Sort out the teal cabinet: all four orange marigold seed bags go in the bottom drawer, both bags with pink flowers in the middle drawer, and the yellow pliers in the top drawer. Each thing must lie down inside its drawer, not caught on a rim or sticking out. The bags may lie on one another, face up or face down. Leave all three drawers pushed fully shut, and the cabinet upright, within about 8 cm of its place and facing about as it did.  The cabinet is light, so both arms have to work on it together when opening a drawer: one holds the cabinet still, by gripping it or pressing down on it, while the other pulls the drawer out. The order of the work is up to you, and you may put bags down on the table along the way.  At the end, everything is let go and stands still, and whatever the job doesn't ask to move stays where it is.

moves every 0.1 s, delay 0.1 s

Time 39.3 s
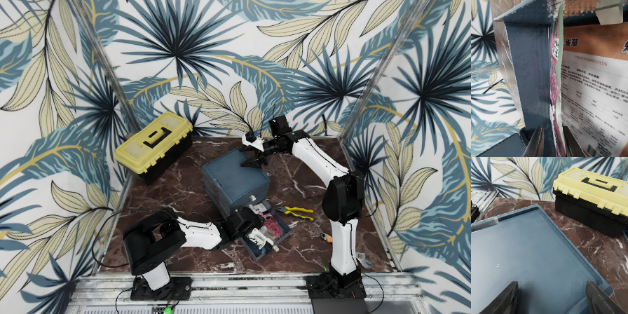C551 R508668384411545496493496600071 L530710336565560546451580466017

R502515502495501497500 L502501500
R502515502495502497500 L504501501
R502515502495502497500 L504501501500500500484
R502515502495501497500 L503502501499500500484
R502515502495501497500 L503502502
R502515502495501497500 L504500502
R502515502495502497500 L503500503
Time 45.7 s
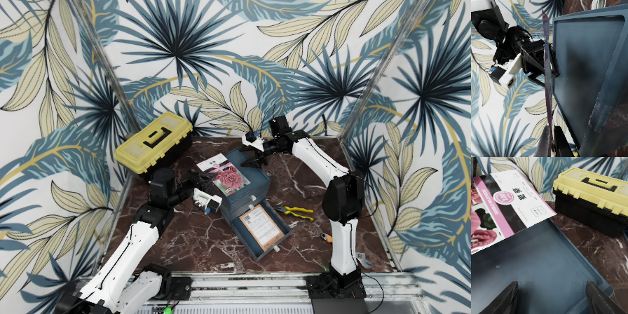C551 R508668384411545496493496600071 L485656355573524564482597483002

R502515502495501497500 L499509497
R502515502495502497500 L499509497
R502515502495501497500 L500509497
R502515502495501497500 L500508497
R502515502495502497500 L500505498
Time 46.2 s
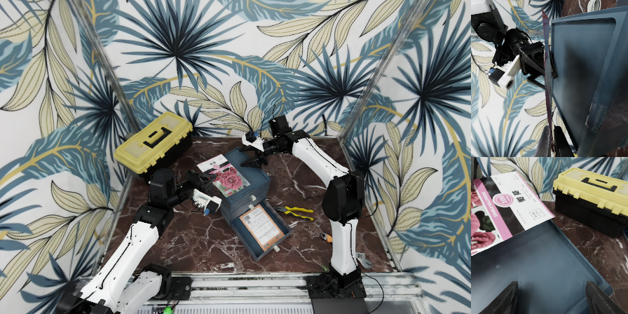C551 R508668384411545496493496600071 L485657354574525563482597484002

R502515502495501497500 L500502499
R502515502495501497500
R502515502495501497500
R502515502495501497500
R502515502495502497500 L499506499
R502515502495502497500 L498510499
R502515502495501497500 L497513498500501500499
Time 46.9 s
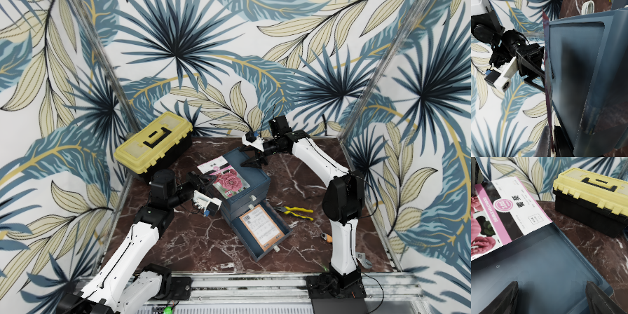C551 R508668384411545496493496600071 L485659354574526562481597483002

R502515502495501497500 L497511498
R502515502495501497500 L499503499503502499522
R502515502495502497500 L501497500503502499522
R502515502495501497500 L501497500503502499527
R502515502495501497500 L499503499502501500513
